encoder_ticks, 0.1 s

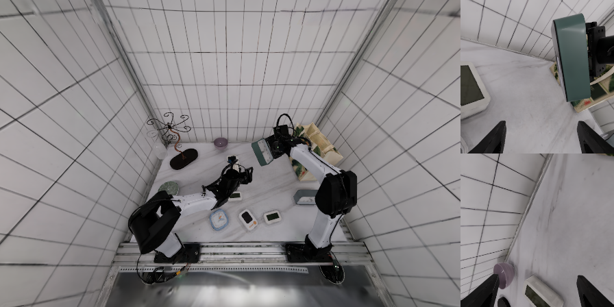R joints 14 111 97 -34 8 76, 516 -195 195, 68 2 -74, -66 -42 -62, 82. L joints -48 94 48 30 -13 -38, 352 -23 192, 79 -54 -27, -34 -77 54, 71. Camera -54 60 800, 65 0 -76, 0 -100 0
2213,3311,3153,1659,2141,2918,82,1507,3115,2589,2384,1902,1617,71

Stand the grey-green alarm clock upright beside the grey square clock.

2191,3267,3134,1649,2113,3027,41,1453,3231,2635,2607,1797,1653,70
